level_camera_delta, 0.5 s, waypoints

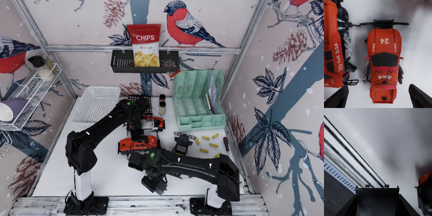R -15 777 197, -2 100 -6, 58 6 81, 54. L -98 743 435, 14 99 6, 14 4 -99, 86. Camera 903, 2 77 64, 100 -3 0

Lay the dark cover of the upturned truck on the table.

R486603517506440500459 L495503489494500502501
